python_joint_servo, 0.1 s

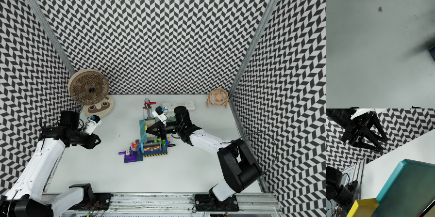R joints 30 90 52 20 -62 12, 269 23 236, -6 99 -15, 88 -2 -48, 0. L joints 4 63 57 -61 11 27, 245 292 184, 39 -18 -90, -41 -91 0, 38. Camera -114 -60 871, 64 1 -77, 1 -100 -1
right.servo_j([0.516, 1.568, 0.899, 0.356, -1.088, 0.208])
right.gripper.move(0.000)
left.servo_j([0.077, 1.096, 0.987, -1.062, 0.197, 0.464])
left.gripper.move(0.038)

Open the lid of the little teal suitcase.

right.servo_j([0.574, 1.558, 0.949, 0.383, -1.009, 0.272])
left.gripper.move(0.039)
